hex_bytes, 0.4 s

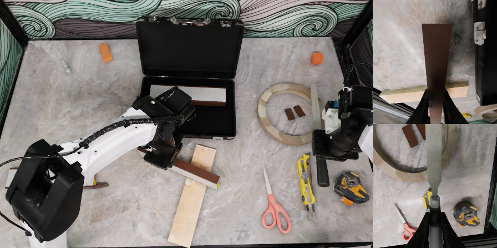R 360 749 292, 4 99 16, 99 -2 -12, 20. L -45 775 279, 10 99 -4, 44 -1 90, 22. Camera 840, 0 89 45, 100 0 0

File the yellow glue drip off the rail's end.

5D461C7727CC7F78AAFFF800800800800800800FFF
